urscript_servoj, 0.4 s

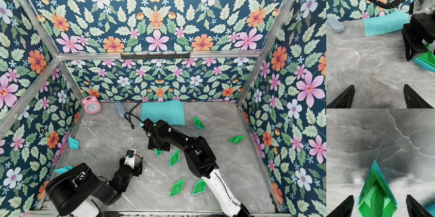R joints 45 141 120 -66 4 50, 356 31 28, 8 0 -100, -9 -100 0, 75. L joints -41 93 6 62 -27 -9, 286 161 61, 91 -18 -38, -21 -98 -5, 74. Camera -85 -24 910, 65 4 -76, 2 -100 -3
servoj([0.7895, 2.4557, 2.0951, -1.1488, 0.0720, 0.8649]) # right
rq_move(51) # right
servoj([-0.7085, 1.6234, 0.1107, 1.0763, -0.4646, -0.1610]) # left
rq_move(54) # left

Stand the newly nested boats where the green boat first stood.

servoj([0.7941, 2.4584, 2.1063, -1.1485, 0.0810, 0.8628]) # right
rq_move(48) # right
servoj([-0.7075, 1.6151, 0.1228, 1.1610, -0.4795, -0.1637]) # left
rq_move(53) # left
